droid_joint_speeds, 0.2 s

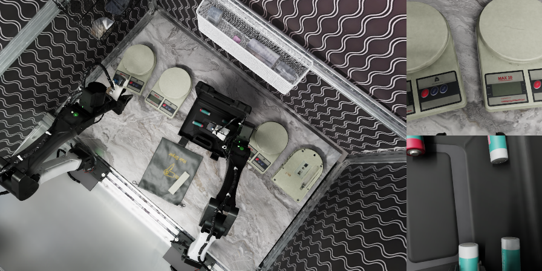R joints 17 135 105 -36 -27 -78, 493 -69 25, 21 54 -82, 95 10 30, 13. L joints 4 67 45 -23 3 3, 336 321 152, 70 1 -71, 1 -100 0, 35. Camera 309 -103 1096, 10 8 -99, 64 -77 0

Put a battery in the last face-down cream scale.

[-0.02, -0.69, -0.67, 0.34, 0.01, 0.16, 0.93, 0.00, 0.00, 0.00, 0.00, 0.00, 0.00, 0.62]
